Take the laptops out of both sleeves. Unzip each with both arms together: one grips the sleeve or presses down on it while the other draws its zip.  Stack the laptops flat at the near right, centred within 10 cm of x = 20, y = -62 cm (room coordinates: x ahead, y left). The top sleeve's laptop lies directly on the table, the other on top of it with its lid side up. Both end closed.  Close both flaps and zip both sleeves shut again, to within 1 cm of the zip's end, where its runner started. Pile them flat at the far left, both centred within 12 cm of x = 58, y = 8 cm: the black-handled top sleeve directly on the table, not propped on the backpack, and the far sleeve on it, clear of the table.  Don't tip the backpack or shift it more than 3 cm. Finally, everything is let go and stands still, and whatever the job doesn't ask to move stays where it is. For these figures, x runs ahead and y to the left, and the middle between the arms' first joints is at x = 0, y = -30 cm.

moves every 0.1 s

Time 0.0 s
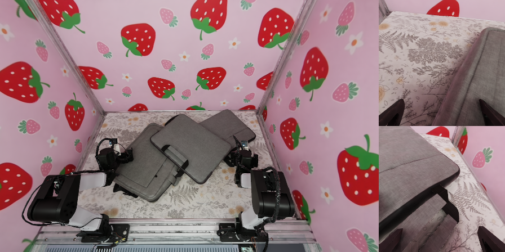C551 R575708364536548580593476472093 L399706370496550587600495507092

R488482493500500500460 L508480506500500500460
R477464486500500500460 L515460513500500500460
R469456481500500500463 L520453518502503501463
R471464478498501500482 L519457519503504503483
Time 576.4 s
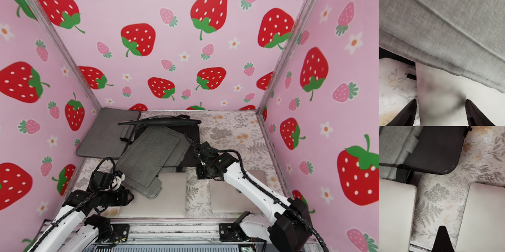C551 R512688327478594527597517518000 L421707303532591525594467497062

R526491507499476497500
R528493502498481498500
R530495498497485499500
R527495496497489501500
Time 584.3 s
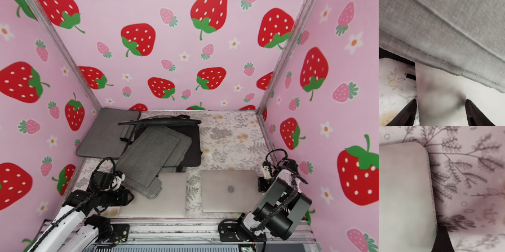C551 R587719317490598518599512490000 L421707303532591525594467497062

R492497495498500503500
R497499497
hold
hold
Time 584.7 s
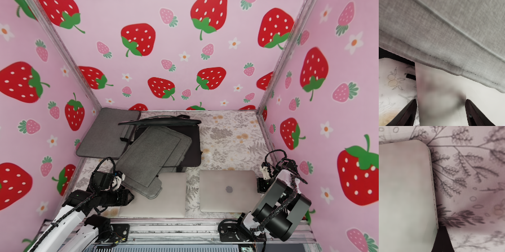C551 R586718316488598517598514490000 L421707303532591525594467497062

hold
R502499501
R502500501
R502500501
R502500501
R502500501
R502500501
R502500500
R492500500500500500500
R482500500500500501500
R473500499
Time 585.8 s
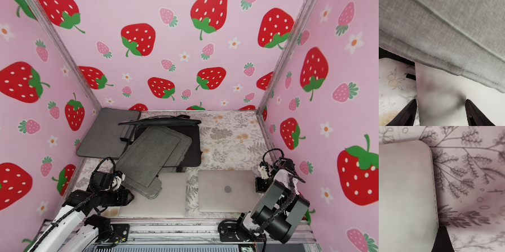C551 R583718317488598516599513491000 L421707303532591525594467497062

R470501497500501503500
R473502497500502504500
R482502498500503504500
R485502498500503504500
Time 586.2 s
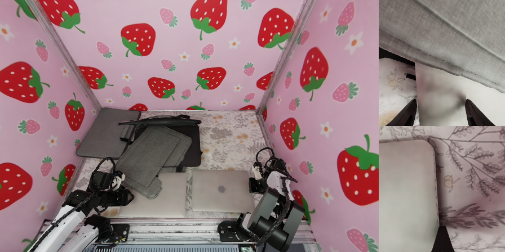C551 R576718316487598516599514492000 L421707303532591525594467497062

R485502498500503503500
R484502498500502503500
R485502498
R488502499
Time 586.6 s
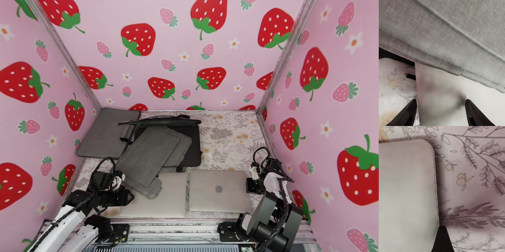C551 R572718316487598516598515491000 L421707303532591525594467497062

R488502499
R488502499
R490502499
R493502499
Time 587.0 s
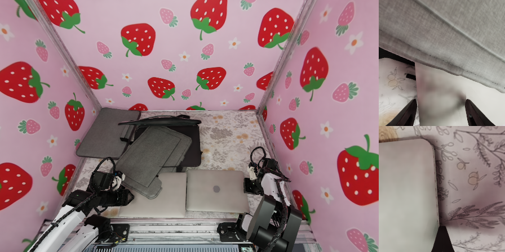C551 R569718316486598516598515491000 L421707303532591525594467497062

R496502499
R497502499
R497502499
R497502499
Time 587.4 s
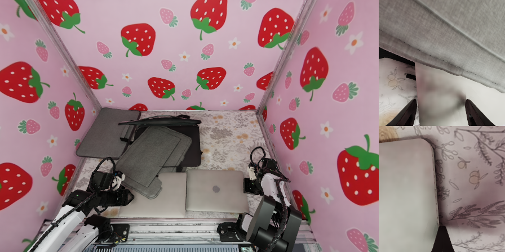C551 R569718316486598516598516489000 L421707303532591525594467497062

R498502500
hold
hold
hold
R495500501
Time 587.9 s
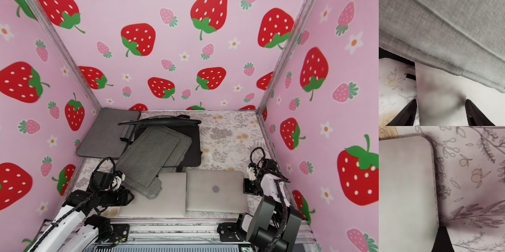C551 R568718315485598516598516489000 L421707303532591525594467497062

R491500501
R490500501
R492499501
R494498501
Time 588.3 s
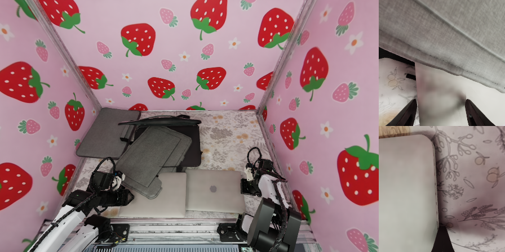C551 R565718315484597516598518490000 L421707303532591525594467497062

R494498501
R493499501
R495499501
R498499501
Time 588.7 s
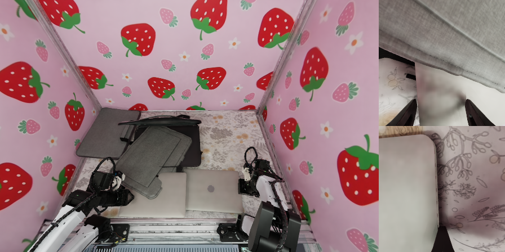C551 R562718315483597516598518491000 L421707303532591525594467497062

R502499501
R503499501
R503499501
R503499501
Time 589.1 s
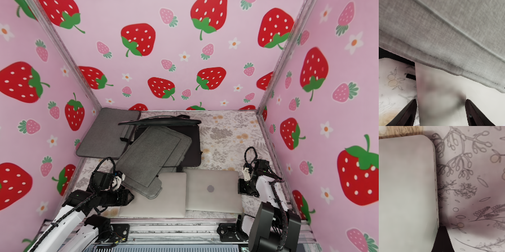C551 R562718315483597516598518490000 L421707303532591525594467497062

R503499501
R503499501
R503499501
R503500501
R503500501
R503500501
R502500501
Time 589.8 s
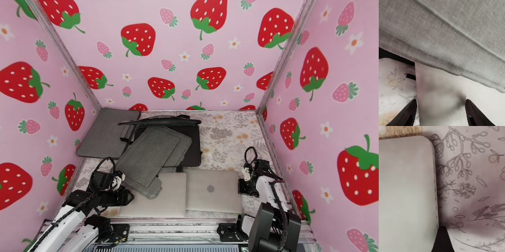C551 R562718315484597517598518489000 L421707303532591525594467497062

R502500501
hold
hold
hold
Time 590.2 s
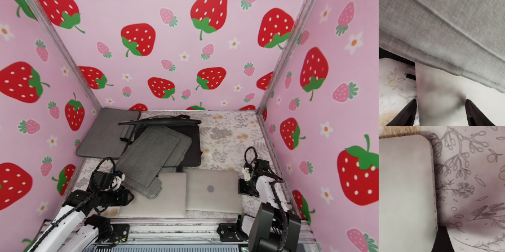C551 R562718315485597516598517489000 L421707303532591525594467497062

hold
L503499500
L505498501
L507496502
L507494504
L508492505
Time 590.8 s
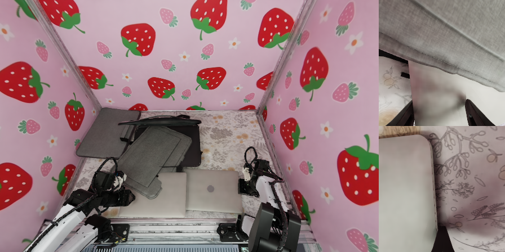C551 R562718315485597516598517489000 L423707303532592524595468497062

L509490505
L509489505
L508488505
L506488504
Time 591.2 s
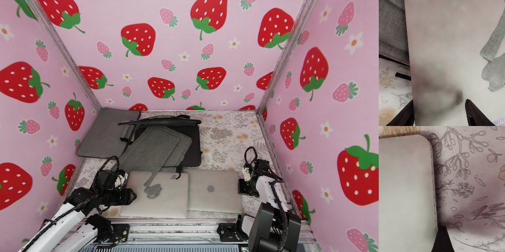C551 R562718315485597516598517489000 L425704303532592525595468497062

L504488503
L502492501
L502496500
hold
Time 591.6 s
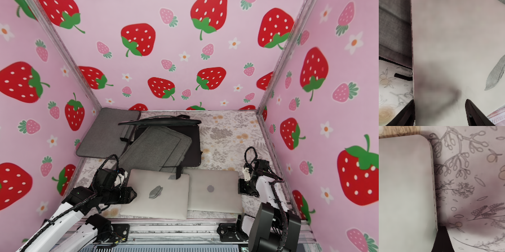C551 R562718315485597516598517489000 L426702304532591526594467497062

hold
hold
hold
L487493502500503501526
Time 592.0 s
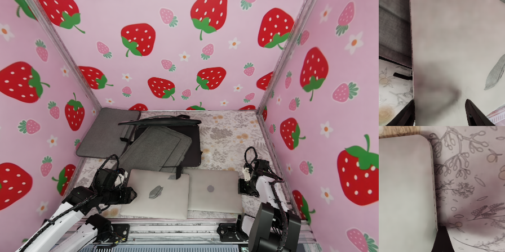C551 R562718315485597516598517489000 L426702304533591525594467497068

L473487505500506502526
L475488504500507502514
L482493499500517505500
L490496494500527506500
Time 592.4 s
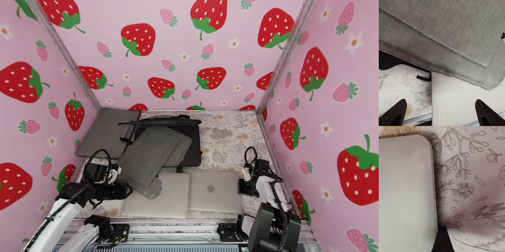C551 R562718315485597516598517489000 L418697307530592526595470494087

L488495497501529507500
L488494499503530507500
L490496498503531507500
L492496498503531507500
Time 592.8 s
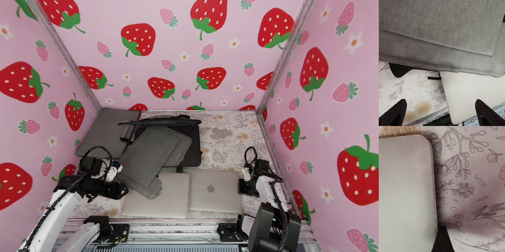C551 R562718315485598516598517489000 L414695309528594520593478470087

L493497498503531507500
L494498499503530508500
L494499498503529508500
L494499498503529509500
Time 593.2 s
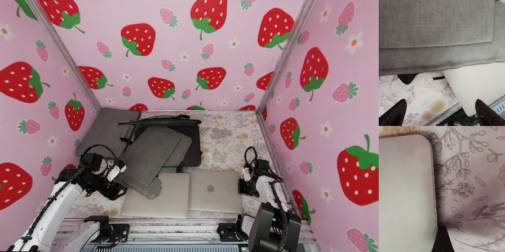C551 R562718315485598516598517489000 L413694311527595515583485445087

L495500499503529508500
L496502499503529508500
L497503498503529507500
L498503498503529507500
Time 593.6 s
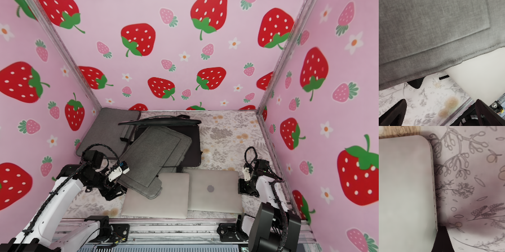C551 R562718315485597516598517489000 L412694312524596512567493426087

L499503499503529507500
L499504500503530506500
L498505500504529506500
L498505501504529506500
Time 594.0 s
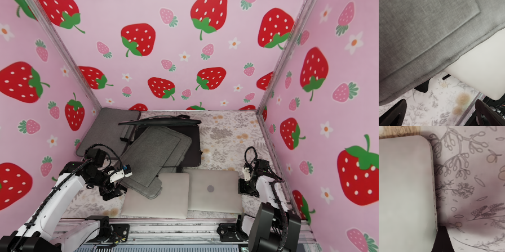C551 R562718315485597516598517489000 L412695313522597510545499411087

L499506501505530506500
L499507501505530506500
L498509501505529506500
L498511500504529506500
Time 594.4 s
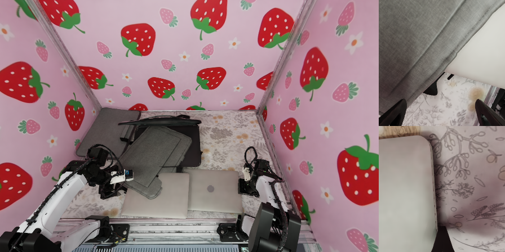C551 R562718315485597516598517489000 L412696315519598510519506402087

L505519498503526505500
L513527496501523504500
L517526495500513503500
L516519497499504502500
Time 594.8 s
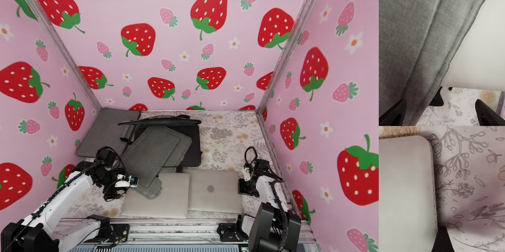C551 R562718315485597516598517489000 L417702315518598509498509400087

L518512500499497501500
L521510499497493501500
L523510498496492501500
L522508498496492501500
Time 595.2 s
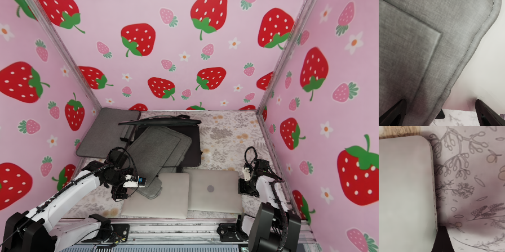C551 R562718315485597516598517489000 L425704315517598508498508400087

L519506500498492500500
L511503502499493500500
L509502502500494500500
L509502502499496500500
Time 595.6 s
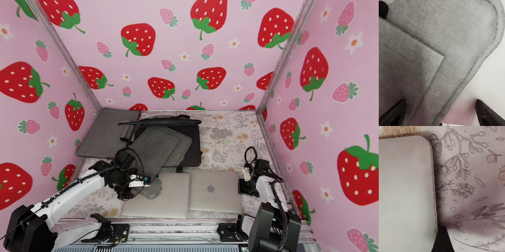C551 R562718315485597516598517489000 L429705315517598508502508400087

L509502501498497501500
L508502501498498501500
L507503500
L507503500
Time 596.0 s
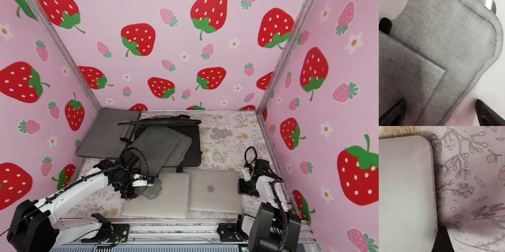C551 R562718315485597516598517489000 L432705316516598507503507400087

L507503500
L505503500
L502503500
L500503500
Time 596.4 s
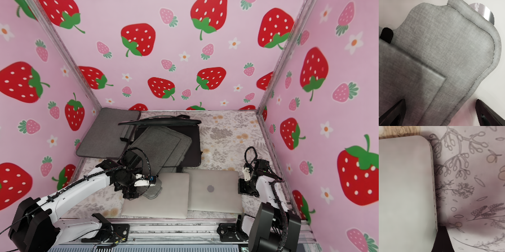C551 R562718315485597516598517489000 L435705316516598507503506400087

L499503500
L499503499
L499502499
L499502499
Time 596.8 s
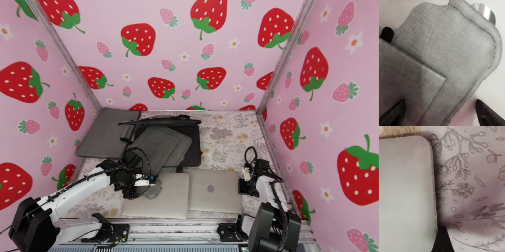C551 R562718315485597516598517489000 L435705316516598507504506400087

L499502499
L499502499
L499502499
L499502499
L499502499
L499502499
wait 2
L496495498501500500500
L493489496503500500500
L478488495505500500500
L464488494506500500500
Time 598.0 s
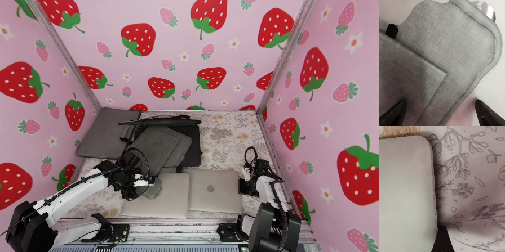C551 R562718315485597516598517489000 L432703316517598511505510401087

L463491493504500501500
L461495492503503501500
L460500491502505501500
L464500491502506501500
